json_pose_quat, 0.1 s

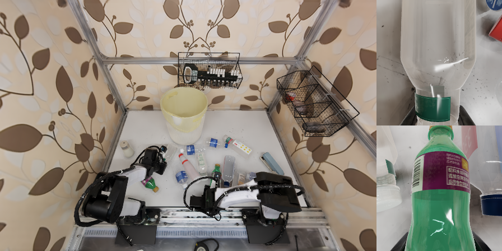R 127 -77 32, 62 -17 -77, -23 -97 3, 59. L 274 219 19, 50 -25 -83, -44 -90 0, 39. Camera -132 56 891, 63 1 -78, 0 -100 -1
{"right": {"position": [0.127, -0.077, 0.032], "rotation": [0.055, 0.934, -0.105, 0.338], "gripper": 0.059}, "left": {"position": [0.274, 0.219, 0.019], "rotation": [0.068, 0.932, -0.217, 0.284], "gripper": 0.039}}

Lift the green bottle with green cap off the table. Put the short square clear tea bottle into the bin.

{"right": {"position": [0.128, -0.059, 0.096], "rotation": [0.008, 0.927, -0.066, 0.370], "gripper": 0.050}, "left": {"position": [0.259, 0.222, 0.031], "rotation": [0.064, 0.940, -0.227, 0.246], "gripper": 0.029}}
